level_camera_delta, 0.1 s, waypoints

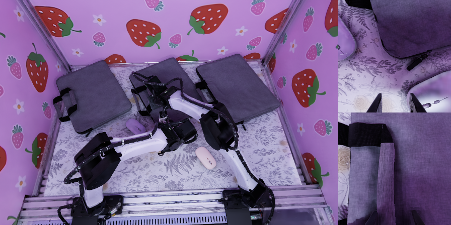R -78 859 558, -25 83 50, 90 1 43, 37. L -32 843 354, -16 85 50, 97 6 21, 32. Camera 910, -1 87 49, 100 2 0

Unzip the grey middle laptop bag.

R508446500490496520501 L526525524501505496499
